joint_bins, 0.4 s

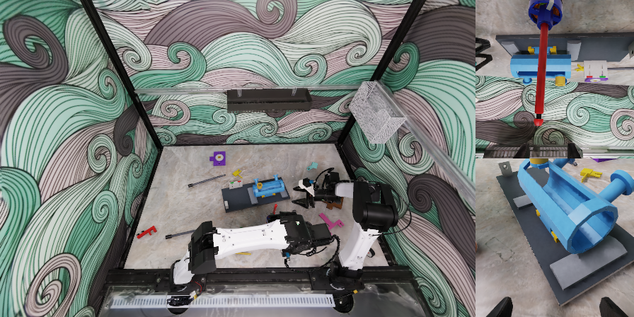R joints -9 112 55 -22 -65 -75, 349 -205 53, 22 88 -41, 96 -26 -5, 69. L joints -81 117 113 -83 -49 90, 181 -71 213, 74 8 -67, -14 99 -4, 31. Camera -114 61 905, 64 1 -77, -1 -100 -2

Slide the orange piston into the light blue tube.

128 128 128 128 128 128 189 122 131 115 137 113 127 82
